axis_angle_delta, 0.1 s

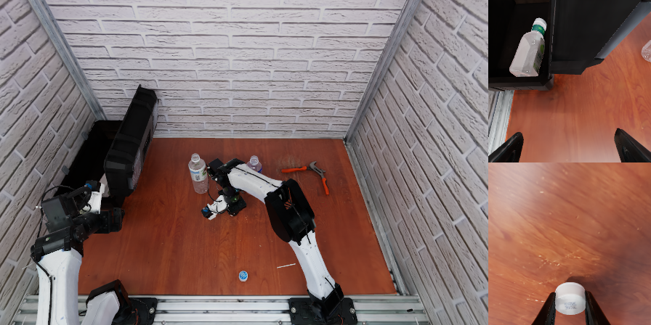R 331 -22 32, -2 -1 -100, 86 50 -3, 28. L 243 366 179, 71 3 -71, 1 -100 -4, 91. Camera -131 -51 893, 63 -1 -78, 0 -100 2

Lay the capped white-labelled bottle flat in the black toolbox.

right position: 0.0 -0.1 3.7; rotation: 0.48 -0.87 0.06 0.7; gripper: 1.6
left position: 0.6 -3.2 0.3; rotation: -0.08 -0.99 0.14 11.3; gripper: 9.2
